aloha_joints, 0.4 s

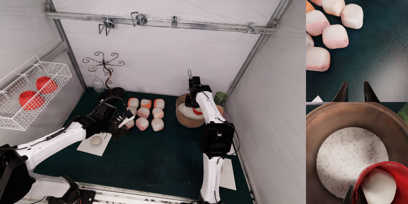R joints 7 128 125 -63 13 13, 531 -275 158, 44 -18 -88, -18 -98 11, 7. L joints -27 78 57 -31 15 18, 303 104 153, 41 -50 -76, -77 -64 1, 25. Camera -91 -58 804, 69 4 -72, 10 -99 4
[-0.463, 1.366, 0.998, -0.542, 0.264, 0.320, 0.26, 0.131, 2.225, 2.187, -1.094, 0.223, 0.234, 0.07]

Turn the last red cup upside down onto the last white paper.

[-0.463, 1.366, 0.998, -0.542, 0.264, 0.317, 0.25, 0.170, 2.115, 2.254, -1.200, 0.276, 0.237, 0.00]
